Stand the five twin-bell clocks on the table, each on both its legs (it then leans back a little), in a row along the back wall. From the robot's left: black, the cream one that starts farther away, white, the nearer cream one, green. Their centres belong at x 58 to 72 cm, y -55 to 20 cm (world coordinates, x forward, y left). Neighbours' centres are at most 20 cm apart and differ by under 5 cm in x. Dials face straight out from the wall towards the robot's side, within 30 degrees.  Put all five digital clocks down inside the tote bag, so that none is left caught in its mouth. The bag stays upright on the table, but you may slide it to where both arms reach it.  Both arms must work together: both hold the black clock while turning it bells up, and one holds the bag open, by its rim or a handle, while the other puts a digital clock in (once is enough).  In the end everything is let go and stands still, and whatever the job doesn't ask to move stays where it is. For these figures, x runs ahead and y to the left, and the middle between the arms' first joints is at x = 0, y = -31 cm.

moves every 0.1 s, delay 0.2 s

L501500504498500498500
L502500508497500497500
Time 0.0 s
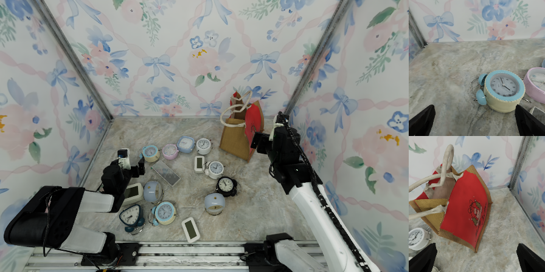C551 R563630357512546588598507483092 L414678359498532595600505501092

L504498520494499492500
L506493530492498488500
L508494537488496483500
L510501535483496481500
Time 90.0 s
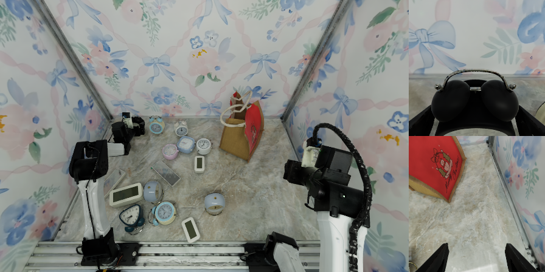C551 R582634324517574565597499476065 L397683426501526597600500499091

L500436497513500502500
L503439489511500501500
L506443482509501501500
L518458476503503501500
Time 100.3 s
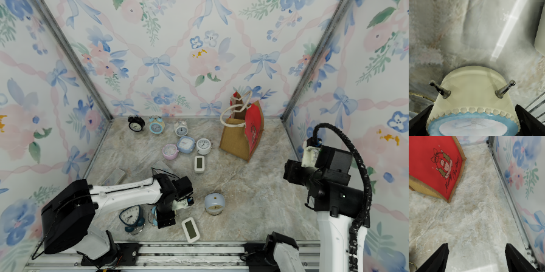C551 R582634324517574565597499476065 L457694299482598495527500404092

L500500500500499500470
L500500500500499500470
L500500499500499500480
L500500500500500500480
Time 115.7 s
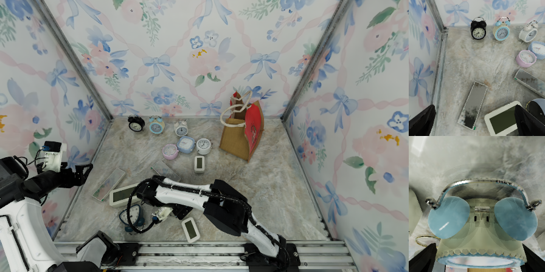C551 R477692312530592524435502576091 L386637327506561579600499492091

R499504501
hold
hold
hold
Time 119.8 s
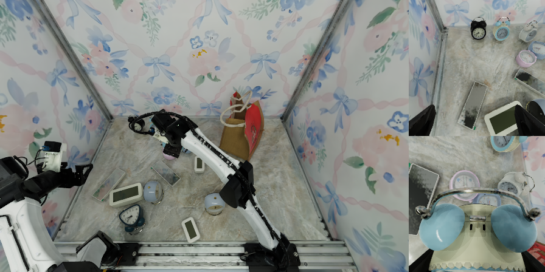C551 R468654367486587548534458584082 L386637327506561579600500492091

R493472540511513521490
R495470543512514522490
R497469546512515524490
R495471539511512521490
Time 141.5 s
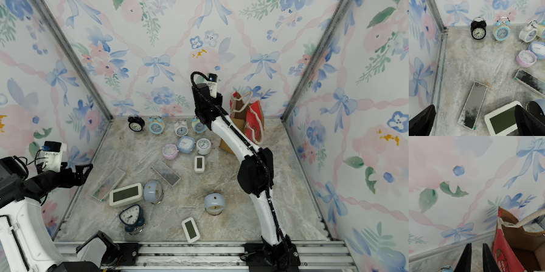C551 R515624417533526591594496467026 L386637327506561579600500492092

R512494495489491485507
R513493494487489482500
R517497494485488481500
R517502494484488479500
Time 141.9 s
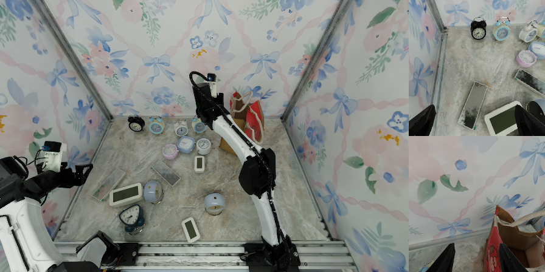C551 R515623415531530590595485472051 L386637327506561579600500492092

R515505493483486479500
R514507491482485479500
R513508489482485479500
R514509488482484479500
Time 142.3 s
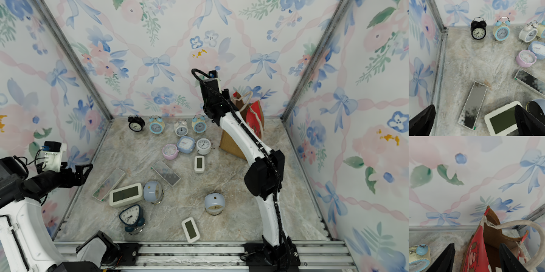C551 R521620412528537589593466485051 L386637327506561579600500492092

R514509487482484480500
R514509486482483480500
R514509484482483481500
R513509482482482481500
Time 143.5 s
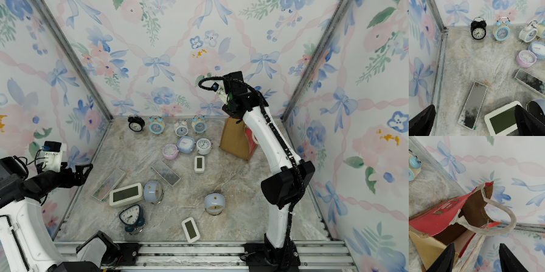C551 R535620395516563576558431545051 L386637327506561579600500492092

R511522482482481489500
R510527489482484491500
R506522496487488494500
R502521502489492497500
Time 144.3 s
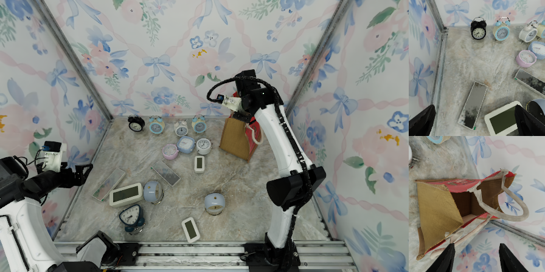C551 R541623386512576564534436569051 L386637327506561579600500492092

R499528511491497500500
R499525510492497500500
R500524509493497500500
R500524510493498500500
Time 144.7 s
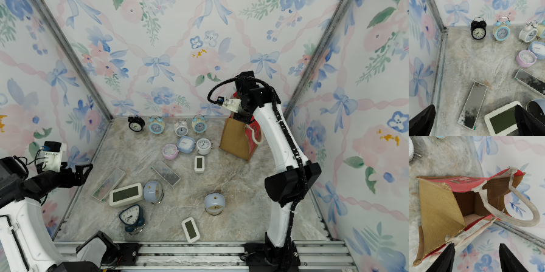C551 R542627388512578561533439572051 L386637327506561579600500492092

R500524509493498500500
R499523509494498500500
R499521507494498500500
R499519507494498500500
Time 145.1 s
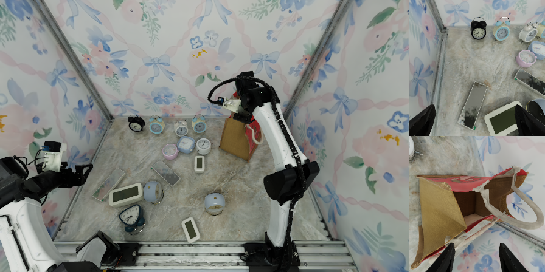C551 R542628389513579559533440573051 L386637327506561579600500492092

R499519507495498500500
R499519507495498501500
R499518506495498501500
R499513504496499500500
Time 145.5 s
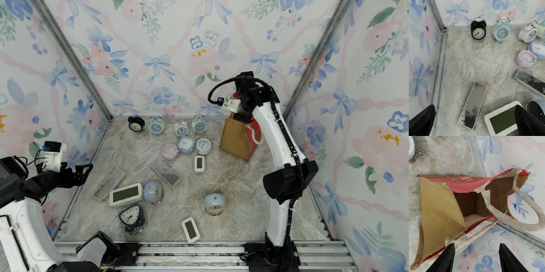C551 R542630389512580559532441574051 L386637327506561579600500492092

R498507502
hold
R499495499
R500494499
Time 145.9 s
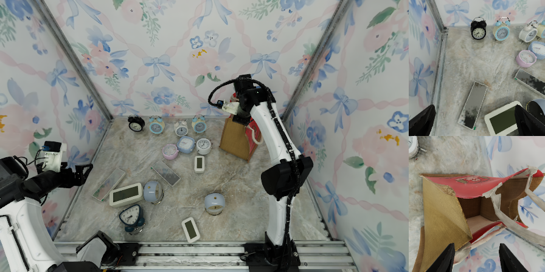C551 R542635391512583554532445577051 L386637327506561579600500492092

R500496499
R500498499
hold
hold
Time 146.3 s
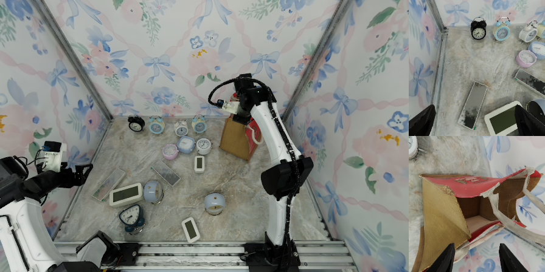C551 R542634391512583555532444577051 L386637327506561579600500492092

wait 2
R501502501
R502504502
R504512505498500500500
R506518508497500499500
R507524510495500499500
R506533510492500499500
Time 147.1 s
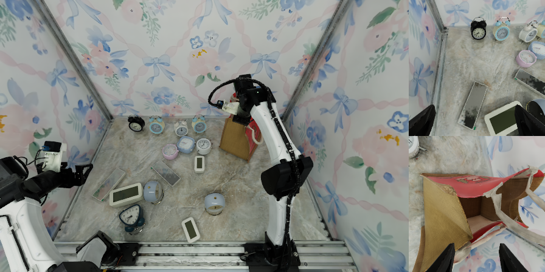C551 R542635390512583554531445577051 L386637327506561579600500492092

R503539509489499498500
R501538506488499498500
R500525502491499499500
R501517499493500500500
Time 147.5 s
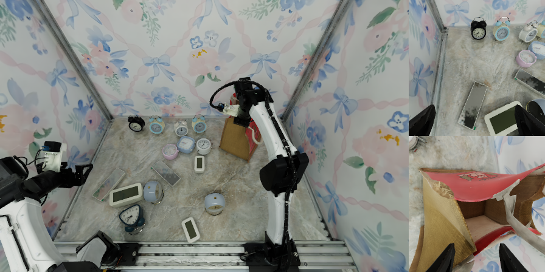C551 R544643393513587548531450581051 L386637327506561579600500492092

R501514498494500500500
R501511499496500500500
R501512500496500500500
R500512498496500500460
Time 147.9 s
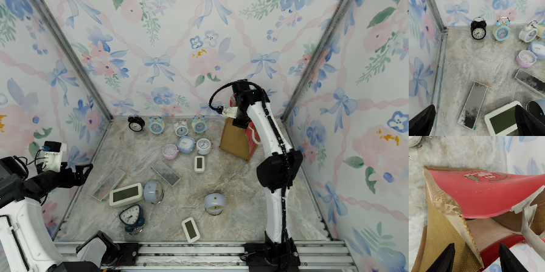C551 R544646393514589544530454584051 L386637327506561579600500492092

R499511496496500500460
R498511493497500500467
R496511491497501500485
R496512490496502501487
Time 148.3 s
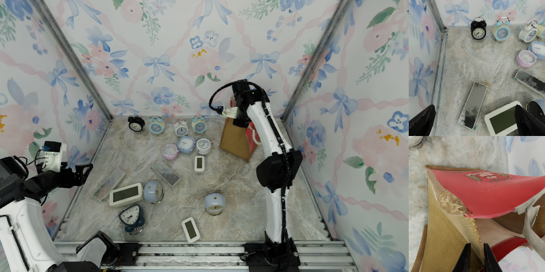C551 R544646393514589544529454584015 L386637327506561579600500492092

R495516490495502501490
R494517490495502501491
R494517488495503501491
R494517488494503502491
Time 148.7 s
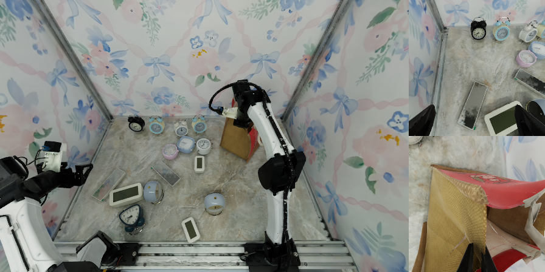C551 R544645391514588545528452583010 L386637327506561579600500492092

R495517488494503502491
R496517489494503502491
R496518489493503502491
R496518490493503502491
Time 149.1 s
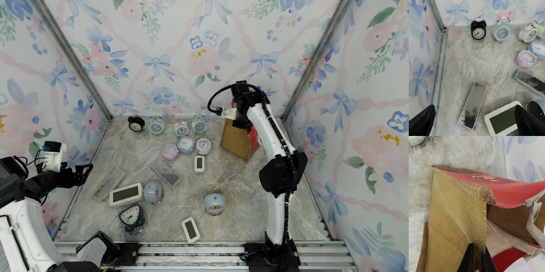C551 R543645390515587546527451583010 L386637327506561579600500492092

R496518490493503502492
R497518490493503502492
R497518491493503502492
R497518491493503502492
R497518491493503502492
R499518488492502502492
R502518484492502502492
R508517476490501502492
R513517469489499503492
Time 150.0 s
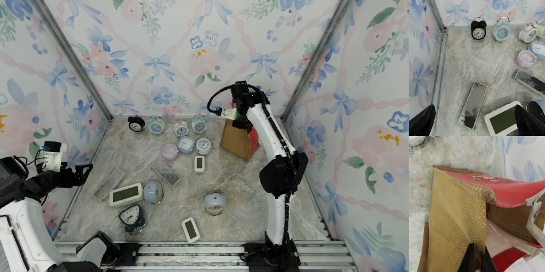C551 R543645390515587547527451583009 L386637327506561579600500492092

R517517462487497502492
R523518456485496502493
R527520452483496500494
R528522450481495498494
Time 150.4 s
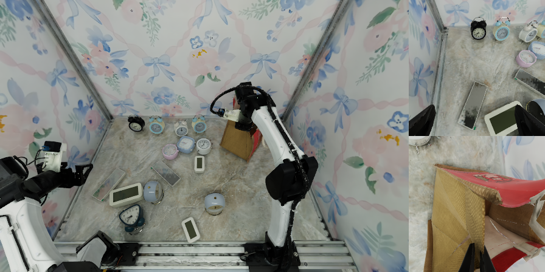C551 R545642385511587548528450582007 L386637327506561579600500492092

R529524447479494497495
R530526445478494496500
R532526442478494496500
R534526439477494495500
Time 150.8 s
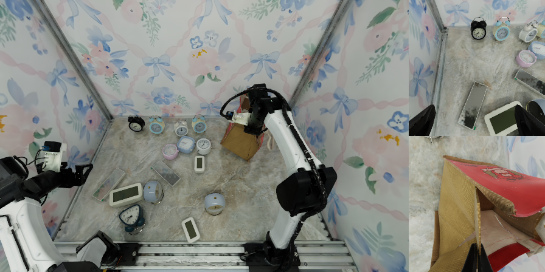C551 R551640378506588547526453584003 L386637327506561579600500492092

R534525439476494494498
R531525442477495494498
R526525447477495494498
R523524450478496494498
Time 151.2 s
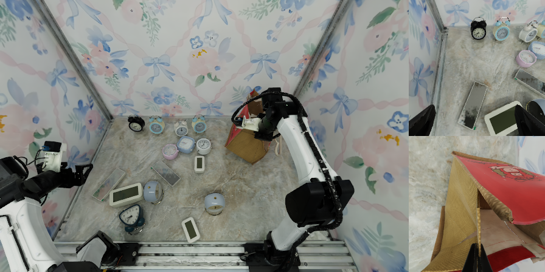C551 R558640369503590543522457588003 L386637327506561579600500492092

R521524454479497494498
R521523456480498494498
R520523458481498494498
R520523460481499494498
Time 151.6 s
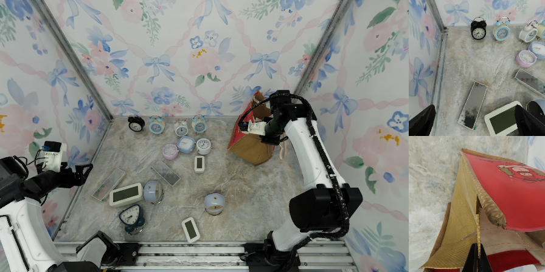C551 R562640363501592539518461590003 L386637327506561579600500492092

R517522463482499494498
R517522464482500494498
R517522464482500494498
R518521464483501494498
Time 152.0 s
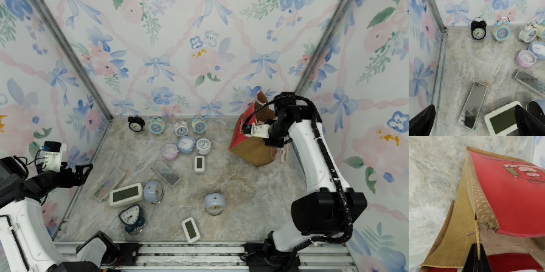C551 R564640360500593537516463592003 L386637327506561579600500492092

R517521466483501493498
R516521469483502493498
R515521471484502493498
R515520472484502493498
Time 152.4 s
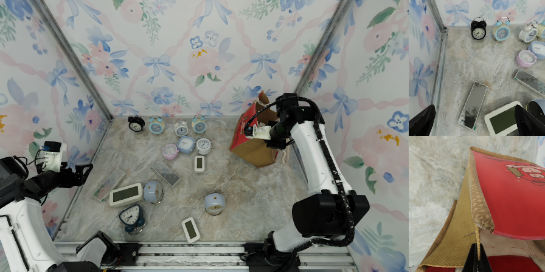C551 R564640358499593536515464592003 L386637327506561579600500492092

R515520472484502493498
R515520472484502493498
R515520472484502493498
R515520472484502493498
R515519473484502493498
R515518473484503493498
R515514473484503492498
R515510474484503491498
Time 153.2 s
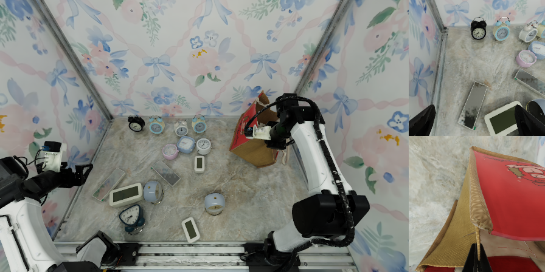C551 R564640357499593536514465593003 L386637327506561579600500492092

R515506477485503489498
R512502483487502489498
R508500487490502490498
R505499490492501490498
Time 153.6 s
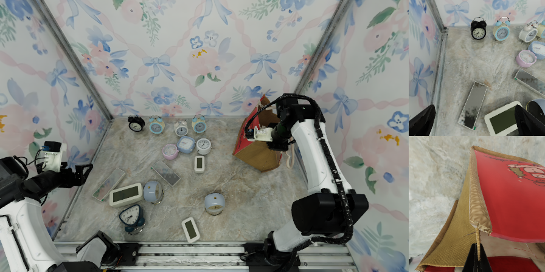C551 R567640354505596528514471595002 L386637327506561579600500492092

R502498494495501490498
R503499497497502490498
R504499498498502490498
R504499499498503489498
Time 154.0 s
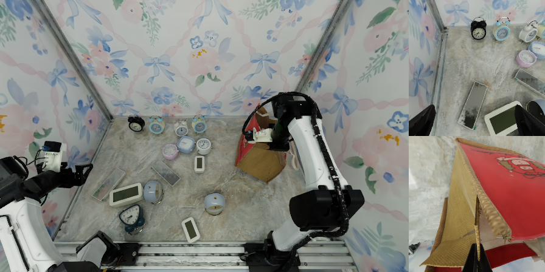C551 R568640351513597522511477597002 L386637327506561579600500492092

R504499500498503489498
R504499500499503490498
R505499500499503492498
R506499499499503493498
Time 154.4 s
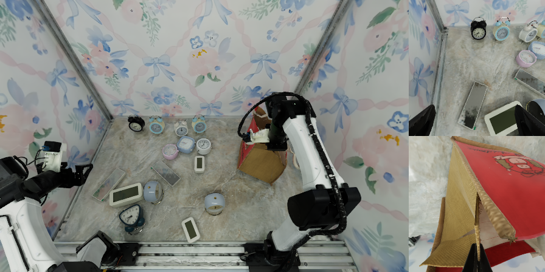C551 R568640351521595521509477597002 L386637327506561579600500492092

R505499499499502495498
R504499500499502496498
R503499500500502497498
R502500500500501497498
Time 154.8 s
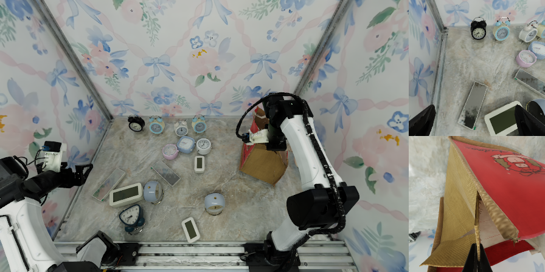C551 R569639351526594520509477597002 L386637327506561579600500492092

R502500500
hold
hold
hold
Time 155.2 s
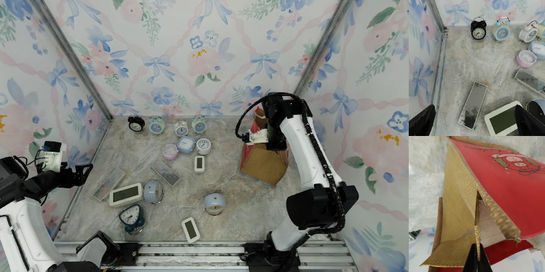C551 R569639351528594520509476597002 L386637327506561579600500492092

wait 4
R500502500500499499498
R500502500500497497498
R501503499500495495498
R502505499500492493498
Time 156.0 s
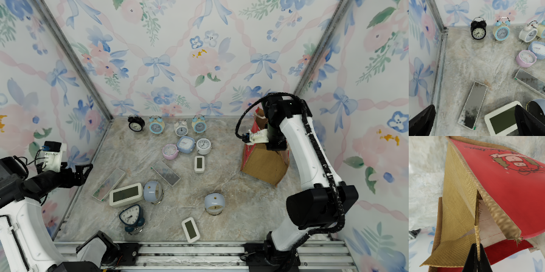C551 R569639351529594520509476597002 L386637327506561579600500492092

R503503500501491492498
R503499500503490492498
R504495501504489492498
R504494500505490492498
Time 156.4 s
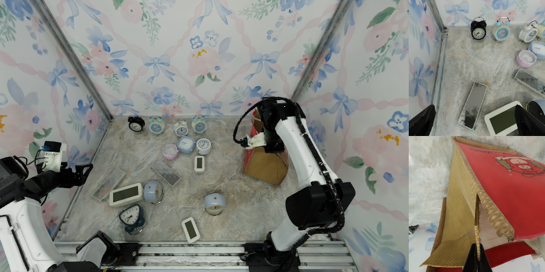C551 R569643351533593518502480598002 L386637327506561579600500492092

R504496500505491493498
R503498500504493495498
R502501500503494496498
R502501500502495497498
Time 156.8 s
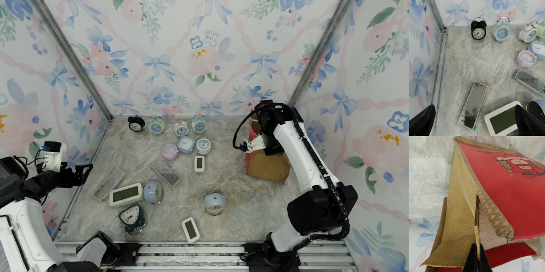C551 R569644350537590522493479597002 L386637327506561579600500492092

R502504500501496497498
R502507499500497498498
R501508499500497498498
R501508497499497498498
